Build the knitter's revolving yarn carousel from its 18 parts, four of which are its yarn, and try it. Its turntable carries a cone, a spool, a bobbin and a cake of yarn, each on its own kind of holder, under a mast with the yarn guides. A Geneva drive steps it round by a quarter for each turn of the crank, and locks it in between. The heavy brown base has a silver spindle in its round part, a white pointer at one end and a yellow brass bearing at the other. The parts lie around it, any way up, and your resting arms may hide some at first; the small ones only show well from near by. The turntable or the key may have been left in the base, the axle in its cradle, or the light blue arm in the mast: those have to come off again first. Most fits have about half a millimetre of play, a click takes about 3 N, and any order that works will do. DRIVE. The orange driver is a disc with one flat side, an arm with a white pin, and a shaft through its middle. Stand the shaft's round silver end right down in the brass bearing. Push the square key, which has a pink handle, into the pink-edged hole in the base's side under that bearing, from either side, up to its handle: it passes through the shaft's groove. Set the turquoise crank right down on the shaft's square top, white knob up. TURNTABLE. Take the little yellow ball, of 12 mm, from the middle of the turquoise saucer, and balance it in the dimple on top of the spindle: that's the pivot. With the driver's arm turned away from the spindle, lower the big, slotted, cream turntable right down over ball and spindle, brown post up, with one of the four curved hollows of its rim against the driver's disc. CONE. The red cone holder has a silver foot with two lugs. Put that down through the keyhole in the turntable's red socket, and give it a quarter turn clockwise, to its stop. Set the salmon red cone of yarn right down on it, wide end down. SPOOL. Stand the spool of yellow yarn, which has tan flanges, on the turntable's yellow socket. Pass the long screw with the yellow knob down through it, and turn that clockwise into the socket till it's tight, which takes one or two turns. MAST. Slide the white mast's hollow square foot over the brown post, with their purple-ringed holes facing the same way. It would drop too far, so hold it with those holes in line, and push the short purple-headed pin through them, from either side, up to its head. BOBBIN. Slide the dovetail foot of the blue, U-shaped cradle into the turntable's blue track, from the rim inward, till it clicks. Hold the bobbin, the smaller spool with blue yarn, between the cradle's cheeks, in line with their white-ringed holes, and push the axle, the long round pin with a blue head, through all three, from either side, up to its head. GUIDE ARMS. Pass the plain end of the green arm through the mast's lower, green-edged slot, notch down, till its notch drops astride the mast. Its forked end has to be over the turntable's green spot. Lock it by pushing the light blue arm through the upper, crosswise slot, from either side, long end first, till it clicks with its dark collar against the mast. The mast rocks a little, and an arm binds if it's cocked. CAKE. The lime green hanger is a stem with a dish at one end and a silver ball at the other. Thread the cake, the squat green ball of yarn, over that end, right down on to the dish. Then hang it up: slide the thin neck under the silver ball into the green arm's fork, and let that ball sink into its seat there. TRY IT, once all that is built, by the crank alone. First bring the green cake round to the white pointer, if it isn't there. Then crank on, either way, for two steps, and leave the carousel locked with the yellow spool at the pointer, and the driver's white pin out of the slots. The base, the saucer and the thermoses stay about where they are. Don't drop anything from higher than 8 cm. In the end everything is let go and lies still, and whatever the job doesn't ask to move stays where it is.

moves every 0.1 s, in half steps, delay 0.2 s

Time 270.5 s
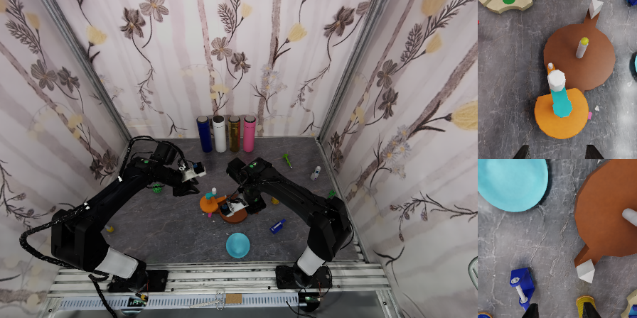C550 R508678334500600502456499590031 L451673355558580517522504403039

R520486480500500500500 L530508504498522496500
R511490489 L530512504497518494500
R509492491 L528512504497516494500
R506488495 L526508506499514494500
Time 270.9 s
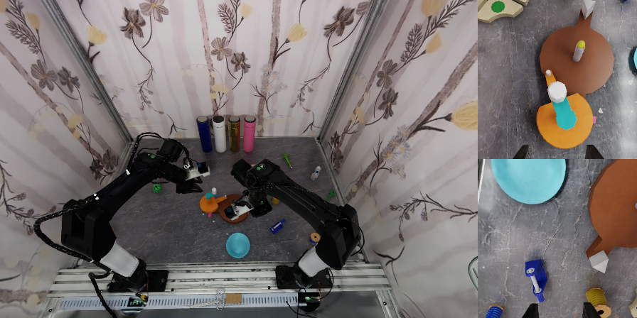C550 R512676331501600501456499590031 L454674357559580512513505401039

R504488494 L525506508499514494500
R504490494 L525504510499512494500
R502492496 L525504510499512494500
R502496498 L519502508499510494500
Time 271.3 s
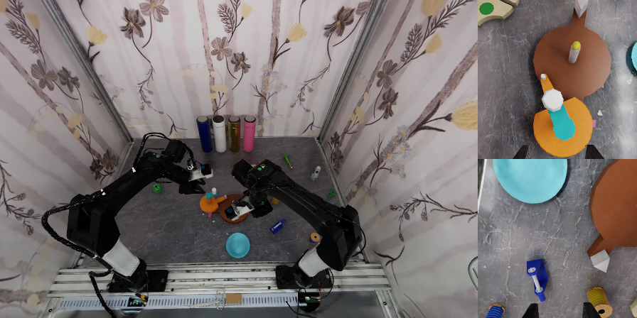C550 R512675330500600502456498590031 L456677358559580508508504400039

L516500505499508494500
L514496505499506494500
L512496505499506494500
L512496505499504494500
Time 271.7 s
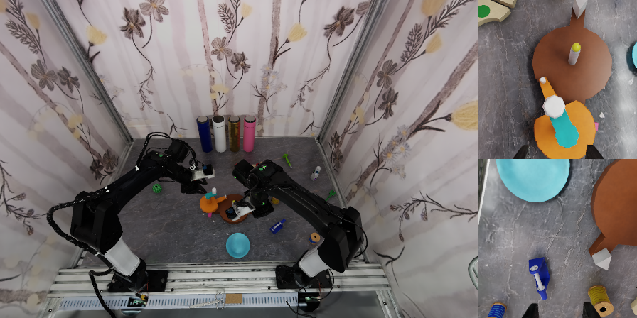C550 R513674330500600502456499590031 L457678358559580507505504400039

L512498505499504494500
L510498503499504494500
L508498503
L504498502
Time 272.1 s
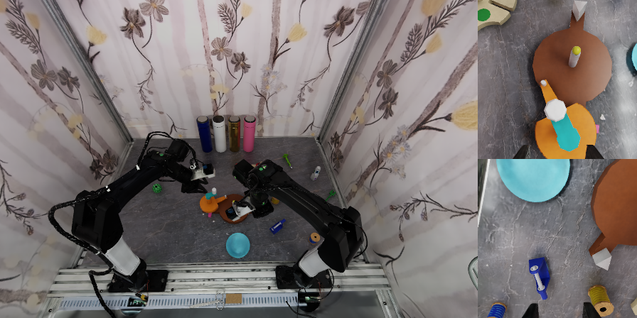C550 R513674330500600502456499590031 L458677359560579506504504400039

hold
hold
hold
hold
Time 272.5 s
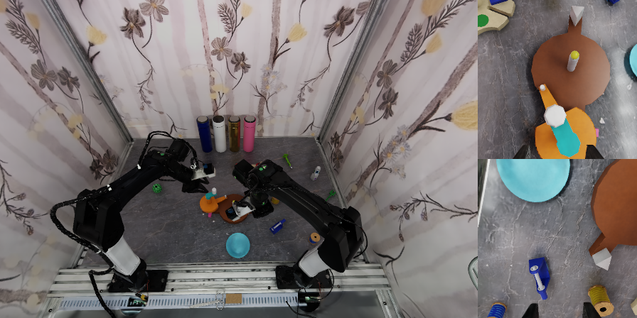C550 R513674330500600502456499590031 L459677359562578505503504400039

L510514501
L520524500
L524534500
L520538498
L512538497494496503500
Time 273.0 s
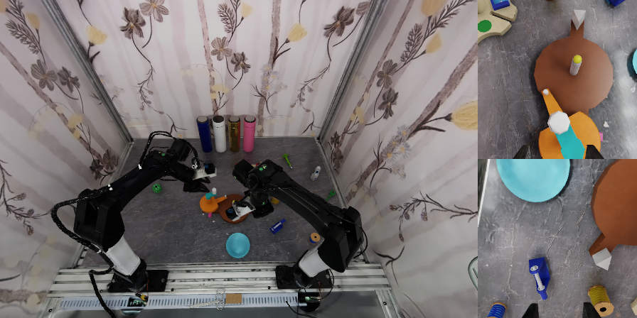C550 R513674330500600502456499590031 L461677360563577506501506400039

L508534499496494506500
L506534497496494506500
L506534497496494506500
L504536498496494506500
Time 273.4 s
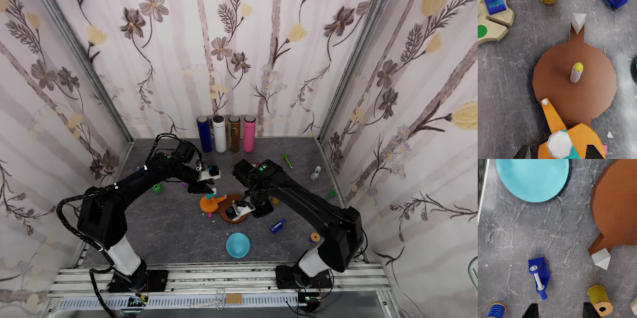C550 R513674330500600502456498590031 L464680360564577505500506400039

L502536498495494508500
L500534498495494508500
L496528498495494508500
L492526497495494508500
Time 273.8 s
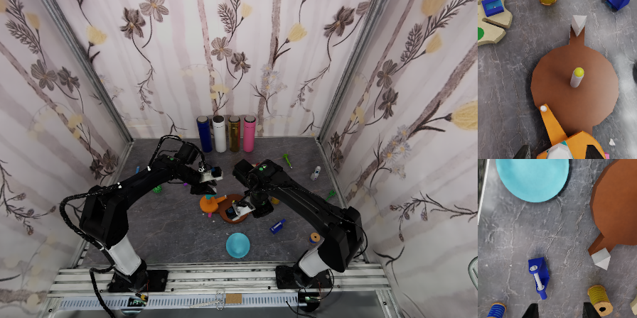C550 R513674330500600502456498590031 L467682360564576505500506400039

L490524497495494508500
L490524495495494508500
L490524495495494508500
L490520495496494506500
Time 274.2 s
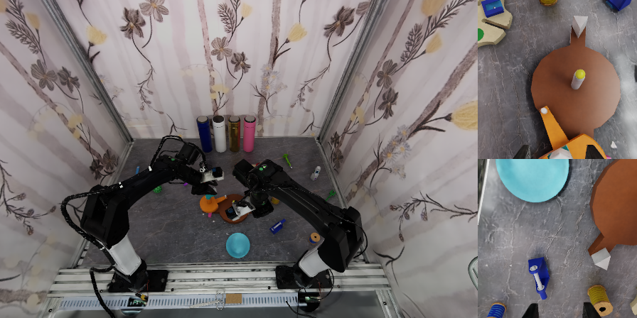C550 R513674330500600502456498590031 L467683360564576505500506400039

L494510498498496504500
L498504500
hold
hold
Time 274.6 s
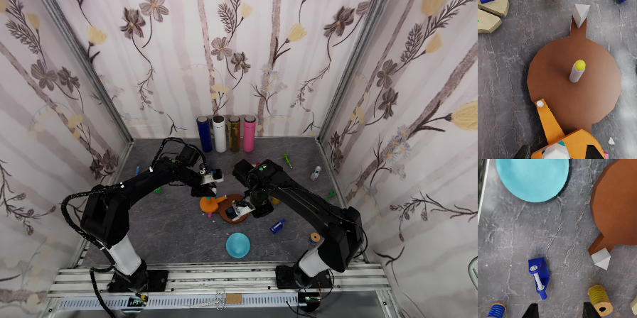C550 R513674330500600502456498590031 L466686359562578505503504400039

L500498500500500500461
L500498500500500500461
L500498500500500500481
L500498500500502500483
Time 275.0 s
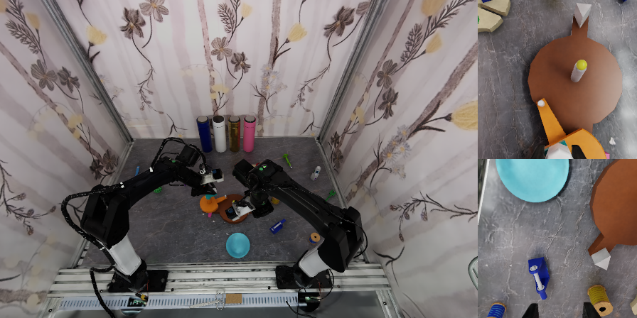C550 R513674330500600502456498590031 L466686359562579505503504400019

L500498500500502500483
L500498498500502500483
L494500505
L485502511
L474500518
L464500521
L452502516
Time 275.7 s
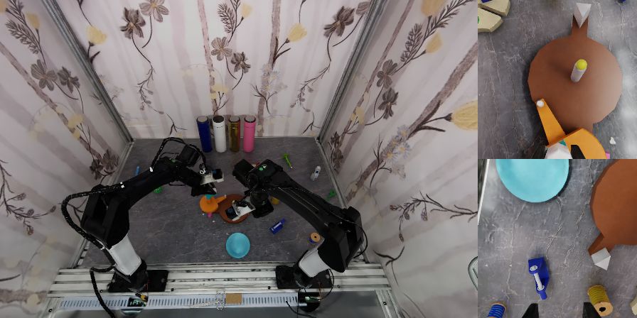C550 R513674330500600502456498590031 L466686360562579505503504400018

L449502506
L458502497
L465504487
L469504481
